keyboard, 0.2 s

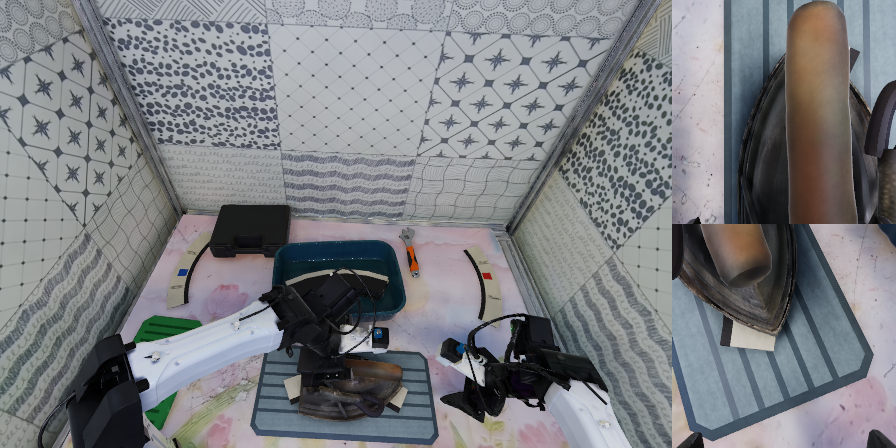R 252 700 231, -57 79 24, 40 1 91, 79. L 40 681 272, 45 89 4, -4 6 -100, 75. Camera 820, 2 72 69, 100 -2 0

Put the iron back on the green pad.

L> d4 r2 w2 i1 l1
